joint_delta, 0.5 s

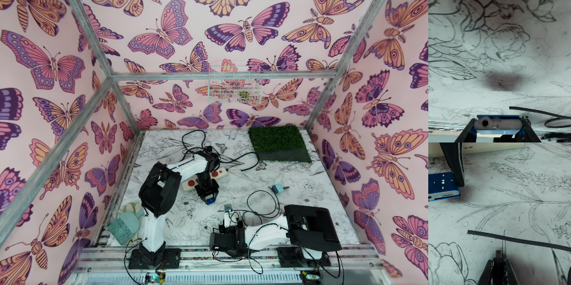R joints 86 105 45 -12 50 65, 154 -1 18, 78 13 -61, 18 -98 3, 9. L joints -34 115 81 -69 20 -54, 231 80 45, -36 -17 -92, 39 -92 1, 40. Camera -121 60 871, 66 0 -75, -1 -100 0

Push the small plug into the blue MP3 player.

R525489501485529538491 L405579597482507494460
